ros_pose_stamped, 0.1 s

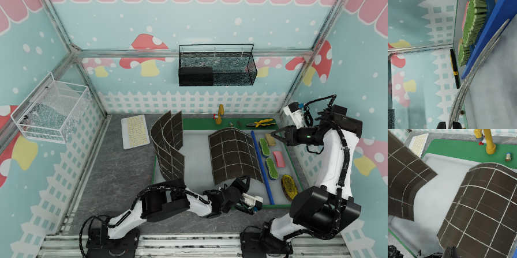R 314 -313 330, 50 64 -59, 48 -76 -43, 0. L 242 -252 99, 73 -67 -13, -1 17 -98, 5. Camera -126 -7 878, 64 0 -77, 2 -100 2
right_pose: {position: {x: 0.3141, y: -0.3131, z: 0.3295}, orientation: {x: -0.876, y: -0.159, z: -0.339, w: 0.304}}
right_gripper: {position: 0.0000}
left_pose: {position: {x: 0.2419, y: -0.2523, z: 0.0991}, orientation: {x: -0.262, y: 0.704, z: -0.587, w: 0.301}}
left_gripper: {position: 0.0045}

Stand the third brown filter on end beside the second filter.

right_pose: {position: {x: 0.3141, y: -0.3130, z: 0.3295}, orientation: {x: -0.876, y: -0.159, z: -0.339, w: 0.305}}
left_pose: {position: {x: 0.2424, y: -0.2493, z: 0.1297}, orientation: {x: -0.271, y: 0.704, z: -0.585, w: 0.298}}
left_gripper: {position: 0.0000}
